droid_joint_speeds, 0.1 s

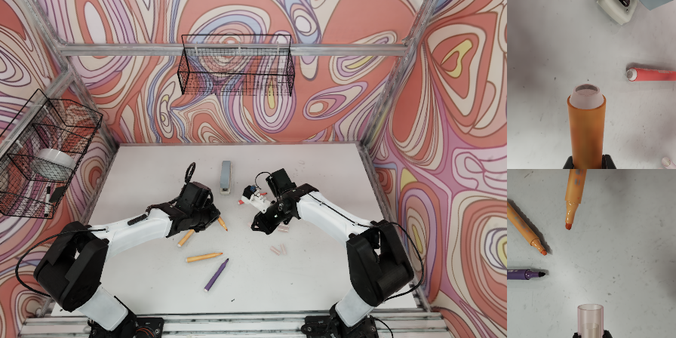R joints 28 93 64 -41 -29 -16, 274 -64 108, 4 58 -82, 77 -54 -34, 14. L joints -34 94 54 -13 0 -66, 338 73 75, 49 -34 -80, 38 -75 55, 14. Camera -120 -54 878, 63 -1 -77, -1 -100 0

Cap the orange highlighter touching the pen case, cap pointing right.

[0.05, 0.15, 0.16, 0.01, 0.02, 0.05, 1.00, -0.12, -0.05, -0.16, 0.26, -0.11, -0.64, 1.00]
